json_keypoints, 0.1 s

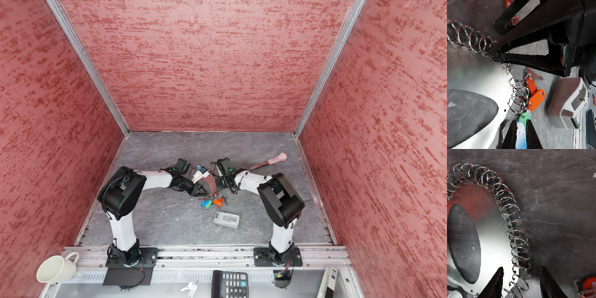R 341 -63 33, 38 29 -88, 34 -93 -16, 38. L 276 12 41, -13 -81 -58, -64 -38 67, 9. Camera -125 -58 894, 63 -2 -78, -1 -100 2
{"right": {"points": [295.4, -98.5, 138.4, 331.0, -36.3, 37.8, 350.8, -90.3, 28.3]}, "left": {"points": [291.4, 109.1, 109.9, 266.4, 6.8, 50.6, 285.0, 17.8, 31.0]}}

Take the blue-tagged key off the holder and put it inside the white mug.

{"right": {"points": [297.8, -95.4, 122.0, 331.9, -34.0, 20.5, 352.3, -87.1, 11.6]}, "left": {"points": [284.8, 105.2, 92.1, 258.8, 4.6, 30.6, 276.3, 15.6, 11.4]}}
